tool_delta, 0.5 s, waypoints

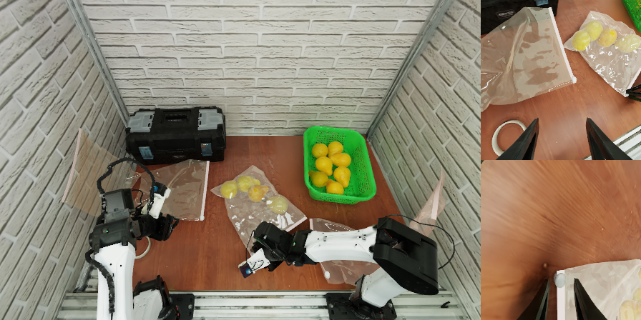R 57 860 285, -45 86 21, -51 -45 74, 30. L -222 698 335, 31 77 56, 93 -11 -36, 57. Camera 883, 0 78 63, 100 0 0

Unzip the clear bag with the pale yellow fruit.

R497490509501499501499 L500500500501500501501
